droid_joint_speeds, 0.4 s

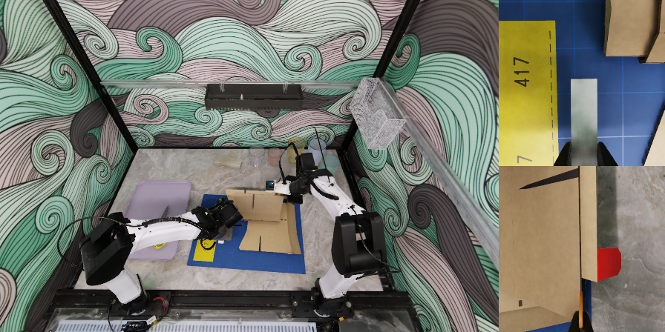R joints 8 95 69 -42 -20 -78, 364 -194 130, 32 40 -86, 95 -6 32, 2. L joints -55 98 60 -37 -17 -50, 238 44 63, 39 -4 -92, -7 -100 2, 19. Camera -127 -68 887, 65 1 -76, 1 -100 0

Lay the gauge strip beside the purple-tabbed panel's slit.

[0.00, 0.00, 0.00, 0.00, 0.00, 0.00, 1.00, -0.24, 0.46, 0.59, -0.21, -0.06, -0.22, 0.87]
